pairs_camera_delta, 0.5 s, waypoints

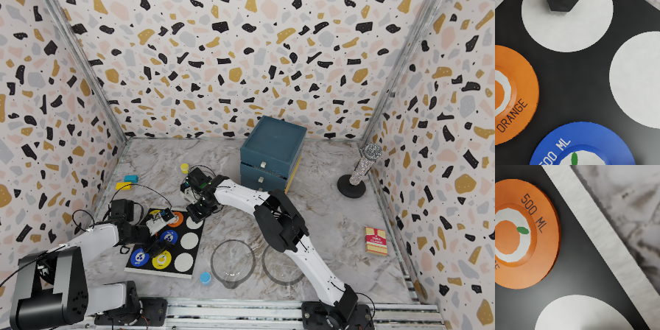R -198 199 938, -48 59 65, 61 -30 73, 0. L -288 249 886, 48 26 84, 57 63 -53, 87. Camera 866, 0 -64 -77

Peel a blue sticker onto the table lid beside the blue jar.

R: position x=+7 y=+13 z=+8 rotation rx=-1.0 ry=+1.9 rz=-0.9 | L: position x=-3 y=+15 z=+8 rotation rx=-2.2 ry=-2.0 rz=+0.2 grip=-1
